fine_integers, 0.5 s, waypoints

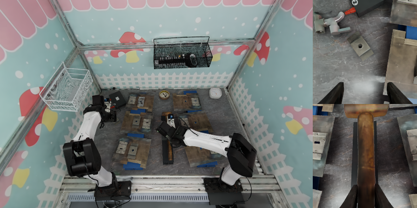R 287 -22 113, 59 7 -81, -1 -100 -9, 23. L 386 352 140, 41 0 -91, 1 -100 1, 66. Camera -94 45 906, 61 0 -80, -3 -100 -2
28676,-2186,11254,-29092,515,-9434,2276,38613,35151,13952,30694,130,6522,6641

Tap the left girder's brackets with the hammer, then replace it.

29527,-1901,13320,-28401,906,-10302,8,38637,35157,13942,30718,160,6502,6688
